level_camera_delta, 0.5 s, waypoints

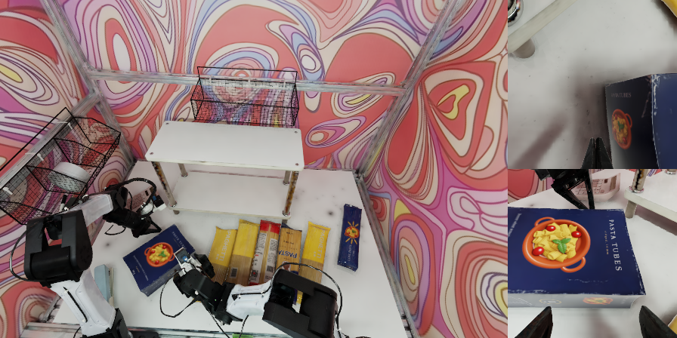R -205 780 285, -61 44 66, 74 0 68, 71. L -349 809 426, 55 83 11, 58 -28 -77, 0. Camera 861, 2 74 68, 100 -2 0

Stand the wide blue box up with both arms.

R489533508500500500499 L512500480492507493500
